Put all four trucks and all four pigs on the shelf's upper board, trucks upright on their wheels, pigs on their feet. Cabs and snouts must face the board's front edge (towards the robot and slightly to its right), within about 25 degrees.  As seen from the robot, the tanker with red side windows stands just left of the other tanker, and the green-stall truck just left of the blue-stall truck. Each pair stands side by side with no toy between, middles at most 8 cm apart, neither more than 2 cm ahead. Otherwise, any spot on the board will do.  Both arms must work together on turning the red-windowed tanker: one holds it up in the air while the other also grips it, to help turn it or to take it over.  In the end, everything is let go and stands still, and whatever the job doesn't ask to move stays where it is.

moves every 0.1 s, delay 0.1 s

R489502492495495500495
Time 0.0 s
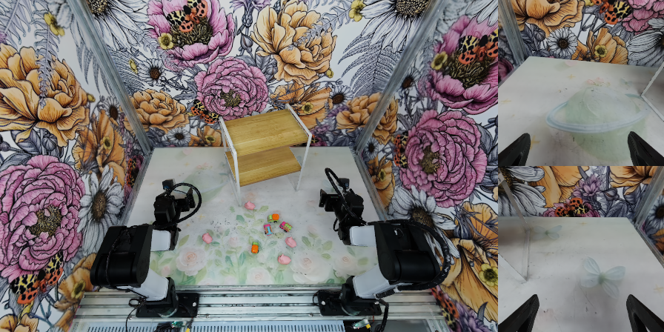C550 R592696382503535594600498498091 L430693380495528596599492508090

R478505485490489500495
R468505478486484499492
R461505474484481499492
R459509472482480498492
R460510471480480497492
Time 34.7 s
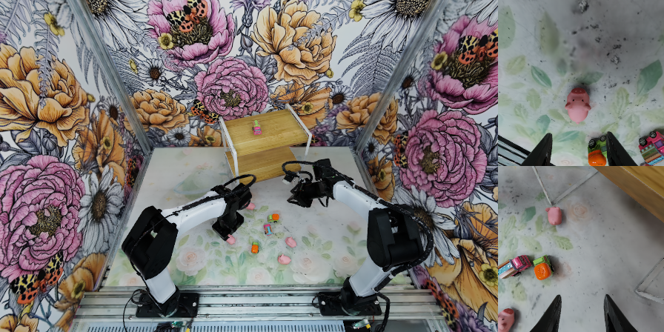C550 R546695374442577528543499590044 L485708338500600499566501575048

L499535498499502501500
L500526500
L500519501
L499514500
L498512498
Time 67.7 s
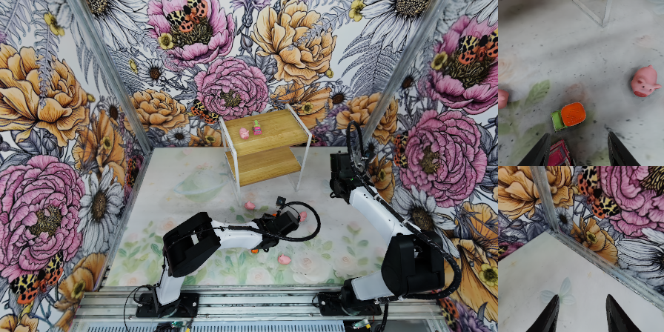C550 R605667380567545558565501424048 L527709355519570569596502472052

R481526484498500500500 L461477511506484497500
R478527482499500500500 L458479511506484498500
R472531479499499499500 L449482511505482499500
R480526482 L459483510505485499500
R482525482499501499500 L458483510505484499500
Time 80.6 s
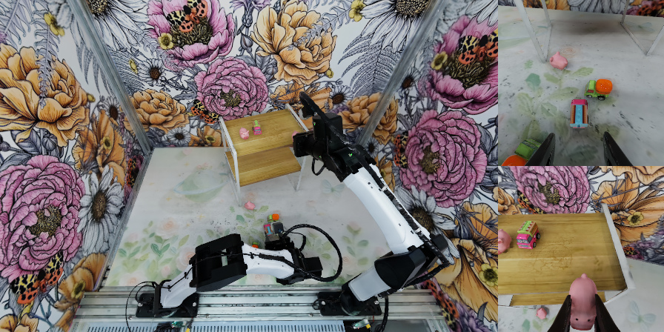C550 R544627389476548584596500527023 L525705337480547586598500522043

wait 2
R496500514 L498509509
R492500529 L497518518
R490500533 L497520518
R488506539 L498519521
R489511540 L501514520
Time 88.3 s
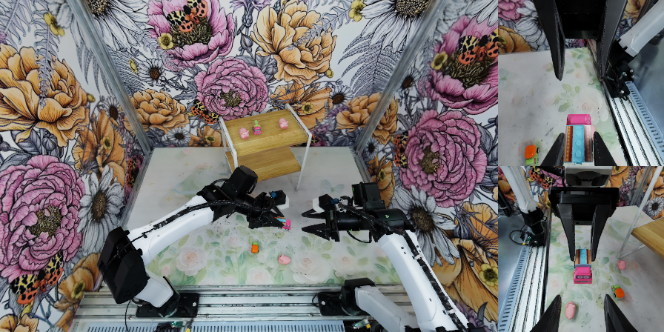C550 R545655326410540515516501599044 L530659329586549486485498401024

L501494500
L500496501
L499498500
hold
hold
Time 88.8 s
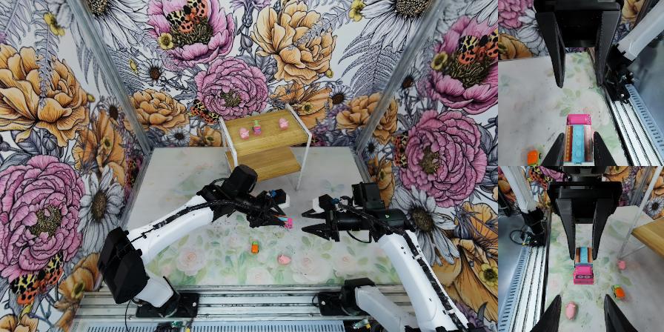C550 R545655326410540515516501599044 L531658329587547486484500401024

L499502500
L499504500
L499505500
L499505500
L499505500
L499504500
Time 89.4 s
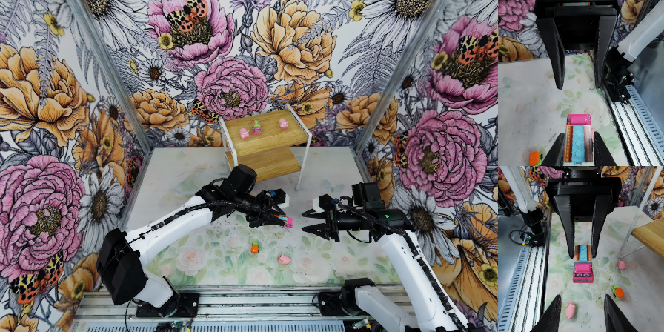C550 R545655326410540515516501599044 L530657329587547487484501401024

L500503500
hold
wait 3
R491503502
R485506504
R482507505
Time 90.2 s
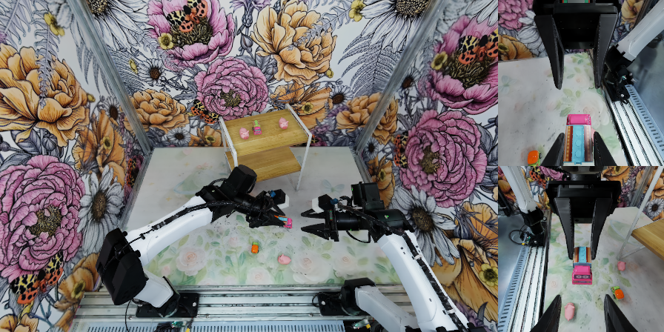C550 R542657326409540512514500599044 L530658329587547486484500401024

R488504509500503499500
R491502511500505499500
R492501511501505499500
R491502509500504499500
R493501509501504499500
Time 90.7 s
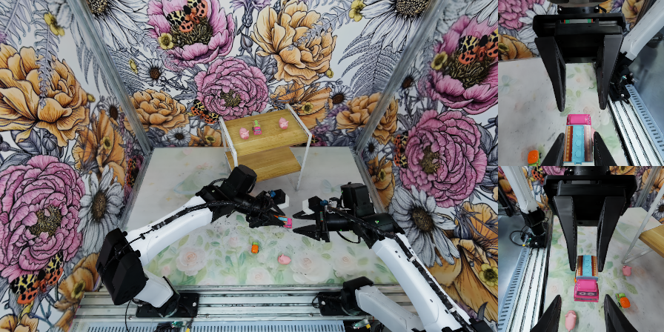C550 R537658327409540512513501599044 L530658329587547487485500401024

R493501509501504499500
R493503508501503499500
R495502507500503499500
R496502507500503499500
R496501507500503499500
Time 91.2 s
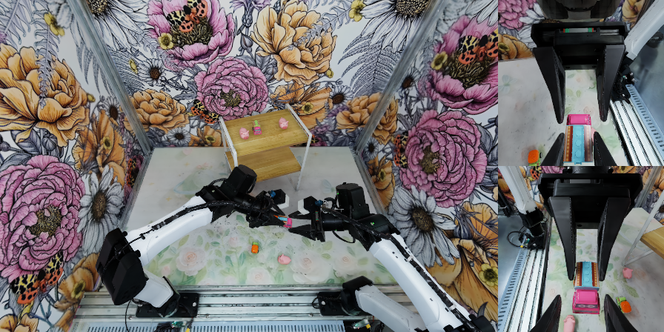C550 R535659327409539513514500599044 L530658329587547487485500401024

R496502506500503499495
R498502506500503499495
R499501506500503499492
R500500506500503499492
R500500506500503499492
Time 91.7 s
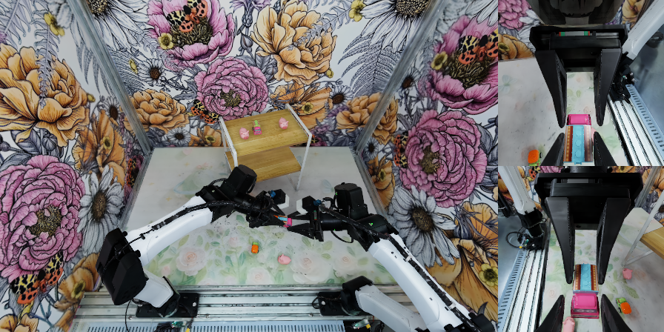C550 R534659328409539513514500599036 L530658329587547487485500401024

R499500506500503499492
R499500505500502499492
R499500503500501499492
R500499502501501499492
R500498502501501500495
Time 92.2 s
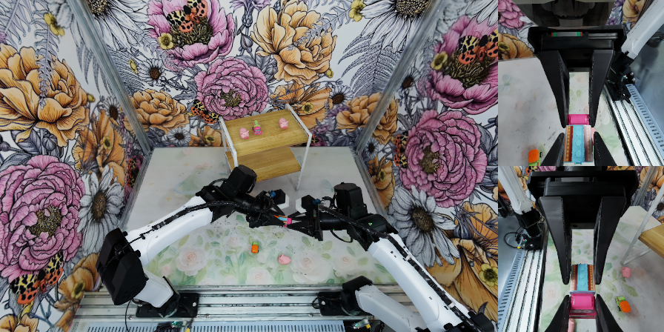C550 R534660328410540514516501599026 L530658329587548487485500401024

R500498502501501500495
R500499502501501500506
R500499502
R500499502
R500499502
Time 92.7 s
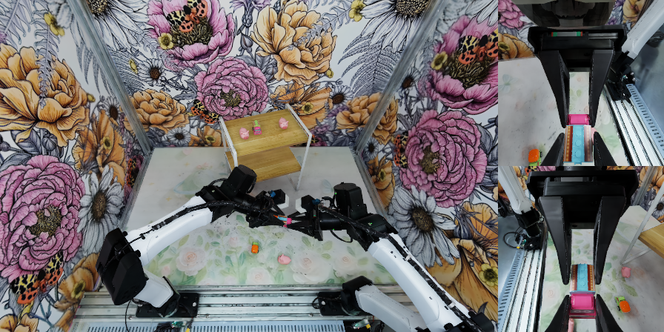C550 R534660329410540514516501599026 L530658330587548487485500401024

hold
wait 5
L500499500499500500520
L500499500499500500520
L499499500500500500512
R500501495
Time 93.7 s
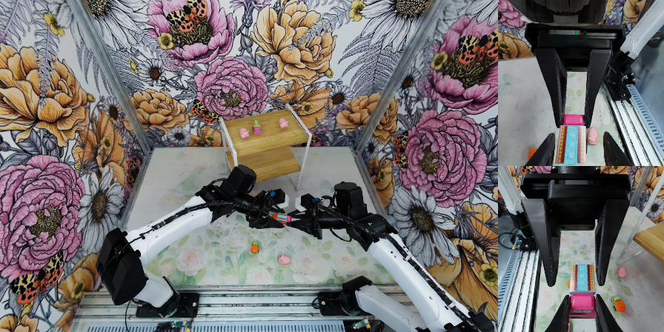C550 R534659330410540517518499598026 L530658330587548487486500401043

R500502494
R500502495
R508501493 L493496500
R515500492 L487492501
R523494496499503500500 L477487503500498500500
R527487499500508500500 L469481505501495500500
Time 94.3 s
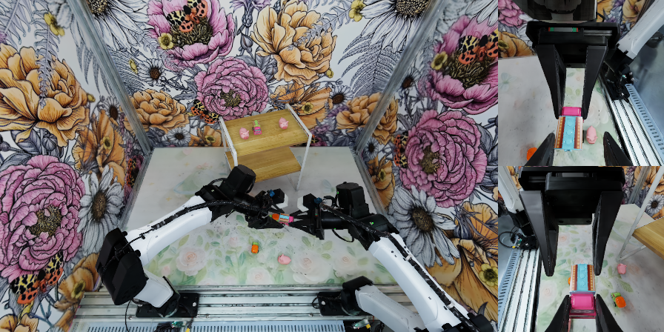C550 R538661330411542518521501598026 L528658330587548487486498401043

R518476511501513501500 L472482501502490500500
R507471520501515501500 L478488497502485500500
R500477521500514501500 L486499497501485501500
R497477530500517500500 L489511501499482502500
R496476537500519500500 L494515504500480502500
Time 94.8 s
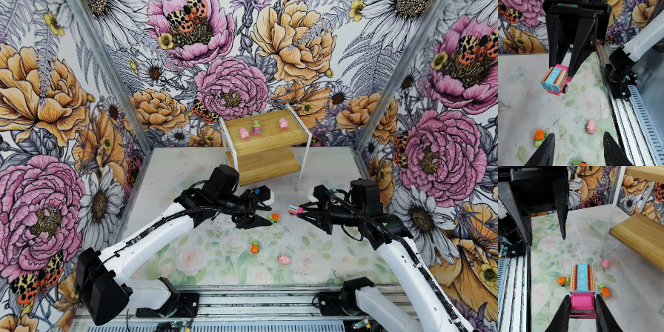C550 R542653336415541534537500593026 L520653329588547499500499400043

R496474538501519500500 L494515505501480501500
R497472543502521501500 L494513505502478500500
R497472545503523501500 L494512507503476499500
R497470542504522501500 L494512507503477499500
R497468545505523502500 L494514507503476499500
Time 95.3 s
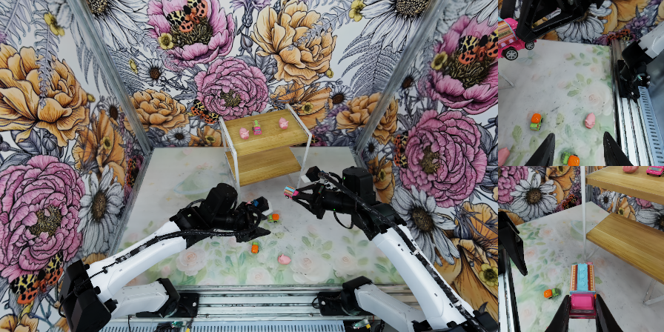C550 R539647349425544549556502583026 L517662325585551515519497402043

R498468547505524502500 L493516508503474498500
R498470543505522502500 L493515507503475498500
R498468544505523502500 L491517508503474498500
R498466545505525502500 L491517509504472497500
R499468540506522503500 L491515509504475497500
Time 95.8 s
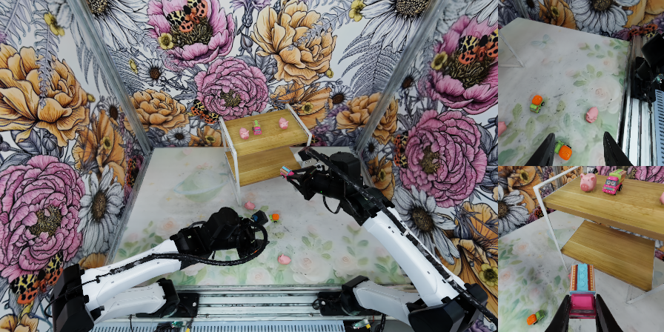C550 R536640364439545565574501567026 L516672321578553533540498408043

R500469541506524503500 L490518508504473496500
R501469543505526502500 L489518508504470496500
R500470536506522502500 L490513509505474495500
R501471533505523502500 L488516509504472495500
R504474531503526502500 L487520510504468495500
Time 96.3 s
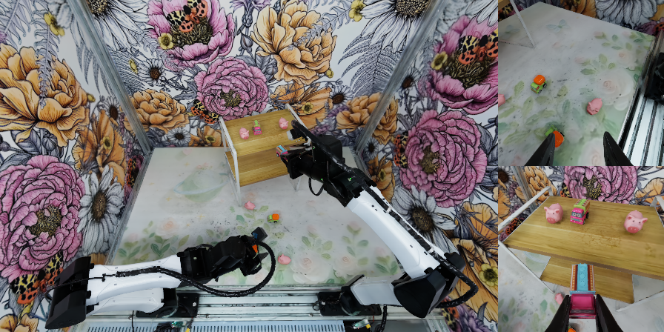C550 R533634376455544578586500550026 L514682317570554547556499417043

R503476524503521502500 L485529506504466496500
R506484514503514501500 L483532506504464497500
R510493505502509500500 L481527511505463495500
R508492502502506501500 L481520513506464494500
R505490502503505501500 L482511513506470494500
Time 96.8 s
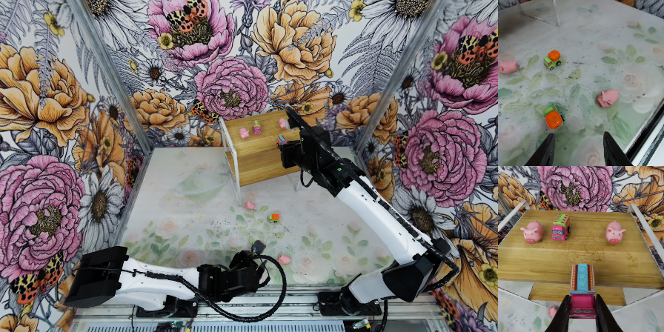C550 R533630383468543584594500535026 L512698313549556567580502441043

R504490502503504501500 L484506514507472494500
R502490502503503501500 L487502513507475495500
R500491501503501501500 L489502512507477497500
R499493500 L488501510507481498500
R499496500 L487500511508482499500
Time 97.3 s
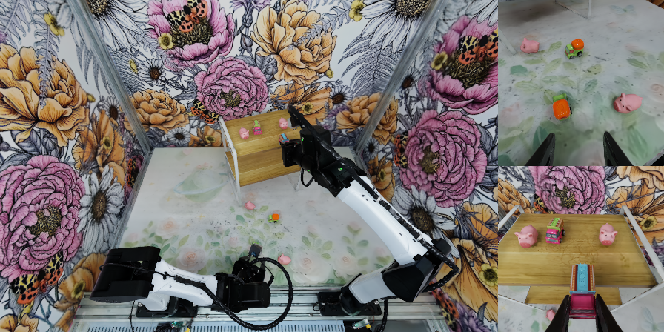C550 R534628383472542586595500531026 L510703315533554578592498462043

R499496500 L487500512508483501500
R499496500 L488500512508483502500
R499496500 L488500512508484502500
R499496500 L487499511508486503500
R499497500 L487496510508490503500
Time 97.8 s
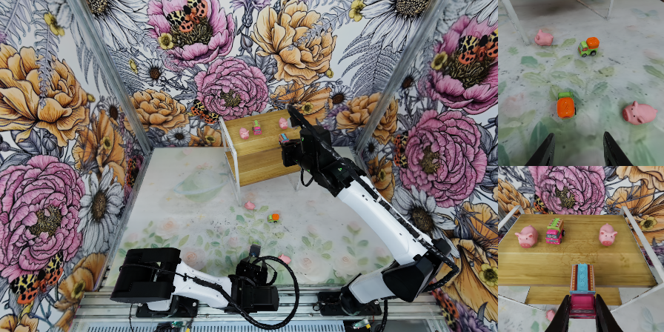C550 R534628383471541586595500532026 L510707316522553582597496477043

R499498500 L487493509508493504500
L488492508509495504500
L489492508509496504500
L490491508509496504500
L492492507508497504500
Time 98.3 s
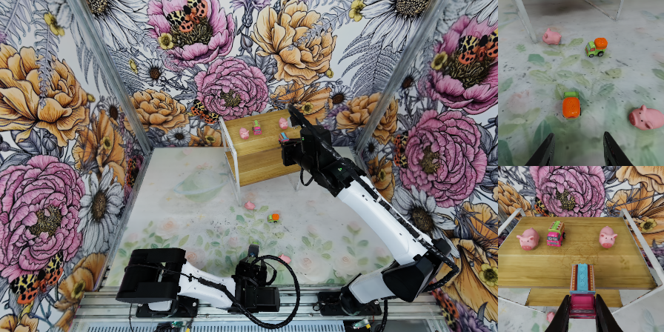C550 R534627383471540587595500532026 L508706317518552584598497481043

L494494505506497503500
L496496504504498502500
L498498502
hold
hold
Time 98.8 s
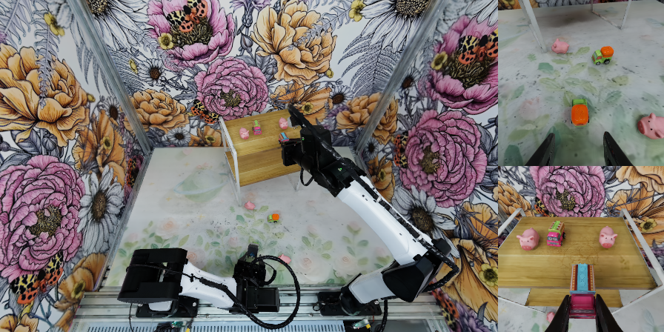C550 R534627383471540587595500532026 L507705318515547587599501483043

hold
hold
R496500513 L504509508499498500500
R492500528 L506517516499496500500
R491500533 L508519517499496499500
R489508541 L508516517499497498500
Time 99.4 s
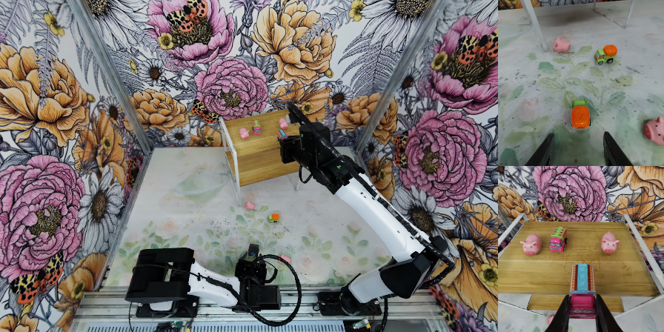C550 R531625388469538587594501533026 L507709322510547588599503487043

R491513544498502499500 L510511514499500497500
R491512547 L510510513499501497500
R490514546 L508511512
R490515545 L506512509
R492515537 L503512506498502499500
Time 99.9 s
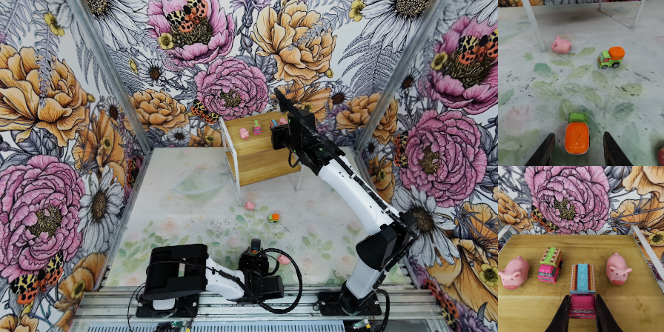C550 R526628403471539587595500532026 L509712327509545589599500490043

R495516530 L501512505497502500500
R499516521 L499511502497502500495
R500514518 L498510501497502501495
R501511515 L497509499497502501492
R502511514 L497509499496502502492
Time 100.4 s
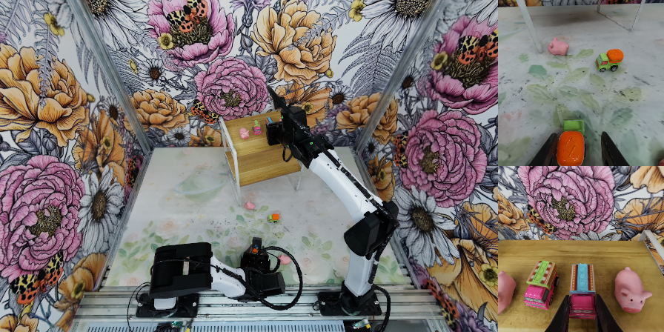C550 R524631409471540587595500532026 L511713328510545589599499490036

R502510512 L496510499496502502492
R503510511 L496509499496502502492
R503511511 L497508499497502501492
R503512511 L499505499498501501492
R503512510 L500503499499501500492
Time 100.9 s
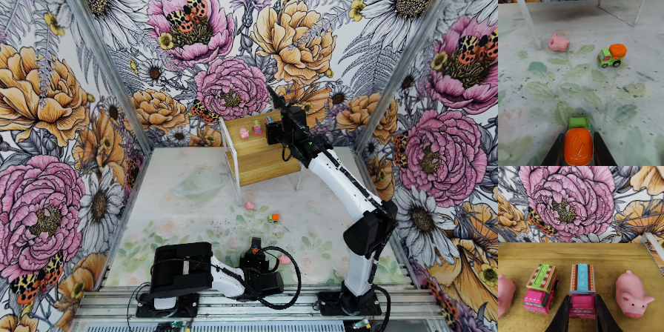C550 R523631410470539587595501532026 L510714328510546588599500489024

R503512510 L500503499499501500495
R503511509498501499518 L500496499499501500495
R502505505499501499518 L500489499498501500506
R501500501500500500512 L500481497498508500500
R500498499 L501473495499515500500
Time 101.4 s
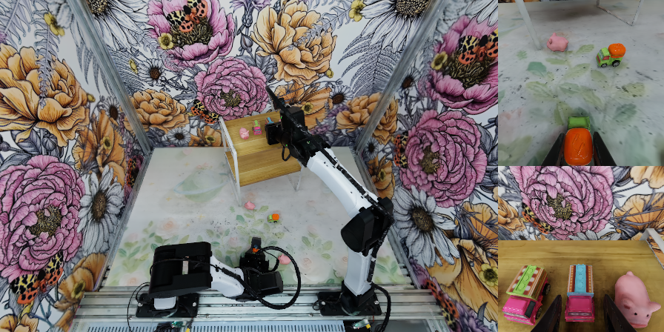C550 R524634413472540587595500531044 L510714328512548587599501486024

R502495493 L503465496501521499500
R504492487 L510460498502524498500
R507486474500498500500 L516458499502525497500
R511480461499497500500 L519458499502525497500
R511478460500497500500 L518466498503520498500
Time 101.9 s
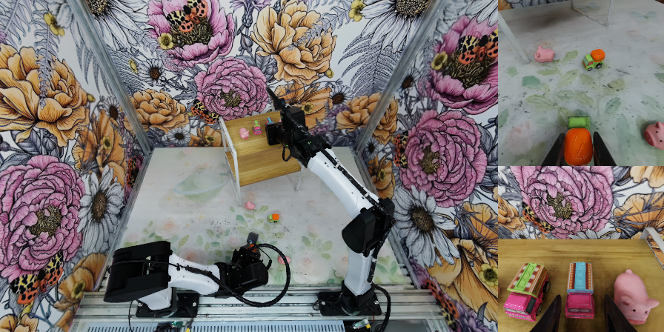C550 R526634410471541587595500531044 L509703327534551579592500460024

R512482455500491500500 L517467498503519498500
R511495452498486499500 L515467499503520498500
R508506454497484497500 L513466501502518497500
R508508455498482498500 L513464500502518497500
R509509454499481498500 L514466498502519498500
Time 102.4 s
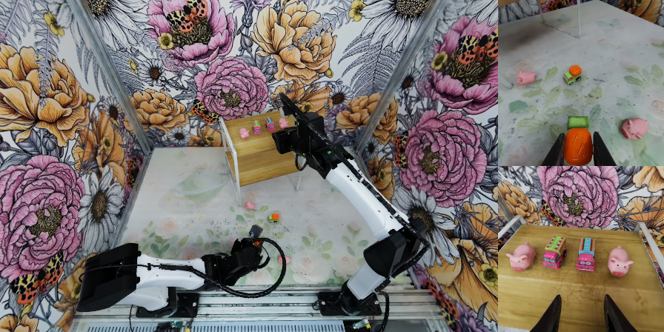C550 R530629394460541582590500544044 L512694328551551570581500441024

R508511453499480499500 L515464499502519498500
R507508452500480500500 L518456500503519496500
R507508451501480500500 L520451501503520494500
R508511451501480500500 L520449500503520493500
R508513451500479500500 L518450500503520494500
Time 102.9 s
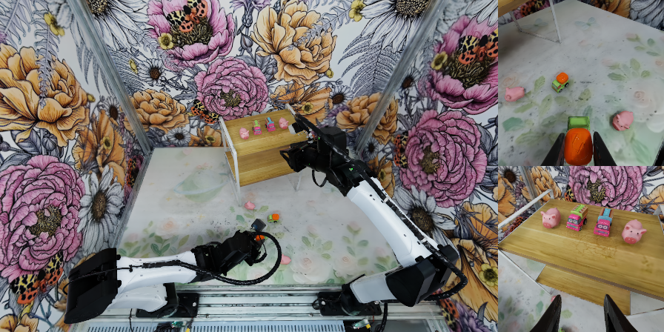C550 R536634378444543571578500562044 L514687329563553557567501426024

R507515451500479500500 L518451498504520494500
R507518449499479500500 L518450498504520494500
R503517461498484500500 L514457498504515493500
R503519460497484500500 L514456498504516493500
R504523457497483499500 L514456498504517493500
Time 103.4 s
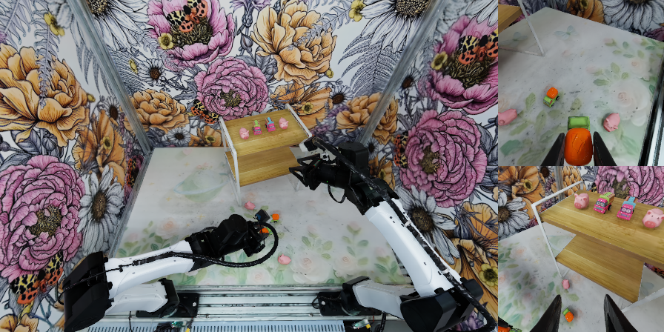C550 R540635364431540561565497576044 L517680329572554543551500414024

R508529450495481499500 L515450500505518493500
R505522459495485499500 L514456499505514493500
R504522457495484500500 L514461498504515494500
R504526454495482500500 L513465497503516495500
R508532447494481499500 L513460500504518494500
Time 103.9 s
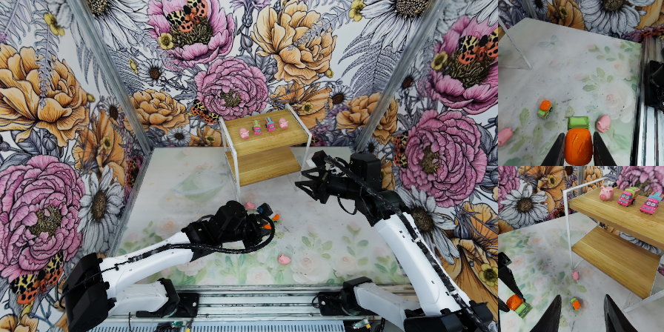C550 R544639354423539551554496584044 L520672330578553531538499408024

R503525456494485500500 L512462499504514493500
R501525454493483500500 L512463497505516493500
R501528452493482501500 L512466495504517494500
R503532450492482501500 L513465498504517494500
R501528454491484501500 L511466498504514494500
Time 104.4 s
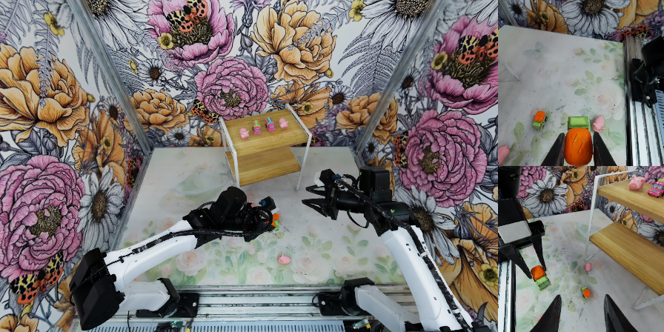C550 R547645342417540539539493592044 L522667331583553517522497403024

R495524459492484502500 L511468496504515494500
R491523464492485502500 L511471495504515494500
R490524467491486503500 L511472496504514494500
R491521470491487503500 L510473496504513494500
R491518471491489503500 L509474496504511494500
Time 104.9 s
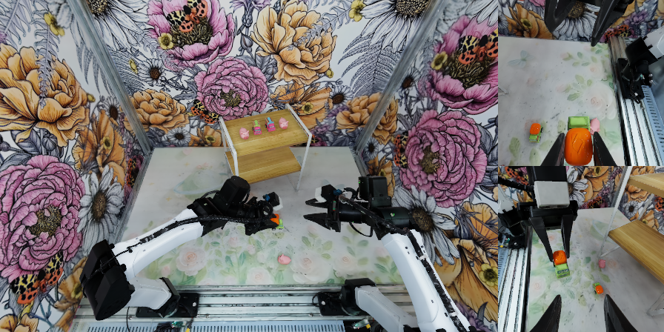C550 R547651334413541527526492596044 L525664331585553504507496400024

R491516474491490503500 L507474497504509494500
R493515477490493502500 L509477497504510494500
R495512480490494502500 L511478497504512494500
R496511482490496502500 L513479498504514493500
R496510482489496502500 L512479497504515494500
